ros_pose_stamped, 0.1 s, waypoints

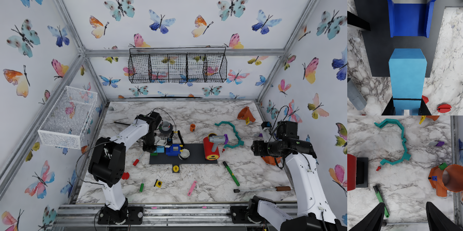R 246 -347 191, 47 0 -88, -1 -100 -1, 65. L 301 180 79, -2 -1 -100, -100 -2 2, 25. Camera -114 60 881, 63 0 -77, -1 -100 0
right_pose: {position: {x: 0.2463, y: -0.3473, z: 0.1907}, orientation: {x: -0.970, y: 0.005, z: -0.244, w: 0.002}}
right_gripper: {position: 0.0653}
left_pose: {position: {x: 0.3009, y: 0.1802, z: 0.0791}, orientation: {x: 0.713, y: -0.701, z: -0.005, w: 0.009}}
left_gripper: {position: 0.0253}

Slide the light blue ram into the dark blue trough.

right_pose: {position: {x: 0.2467, y: -0.3473, z: 0.1911}, orientation: {x: -0.969, y: -0.001, z: -0.247, w: 0.004}}
right_gripper: {position: 0.0643}
left_pose: {position: {x: 0.3020, y: 0.1764, z: 0.0793}, orientation: {x: 0.709, y: -0.705, z: 0.003, w: 0.002}}
left_gripper: {position: 0.0143}
